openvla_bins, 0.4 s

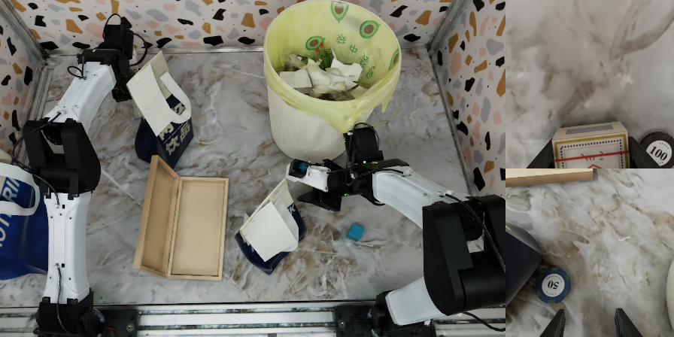R 119 49 855, -63 17 76, 20 -91 37, 44. L -307 -211 1005, 0 3 100, 98 -20 0, 57. Camera 843, -1 -42 -91

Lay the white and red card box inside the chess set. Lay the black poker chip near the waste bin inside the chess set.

127 130 127 127 134 129 161 128 128 128 128 128 128 121
